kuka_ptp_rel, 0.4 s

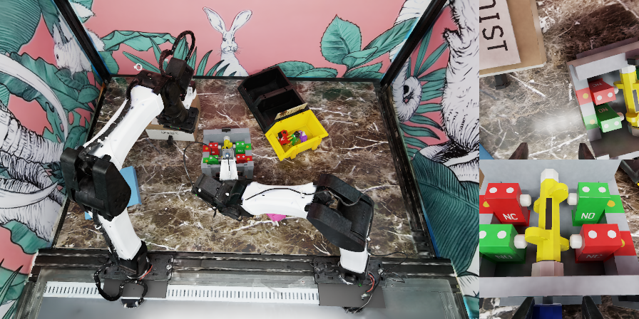R joints 68 111 70 -21 44 53, 273 45 74, 76 3 -64, 5 -100 1, 35. L joints -18 106 101 -72 -1 -7, 377 179 179, 21 -7 -98, -23 -97 2, 39. Camera -97 6 875, 47 1 -88, 2 -100 0

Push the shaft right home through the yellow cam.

R: PTP_REL {A1 1.40, A2 -1.94, A3 0.14, A4 -3.23, A5 0.70, A6 1.77}
R: GRIP(35.5)
L: PTP_REL {A1 7.78, A2 -7.58, A3 -10.41, A4 6.09, A5 -0.34, A6 17.09}
L: GRIP(44.4)
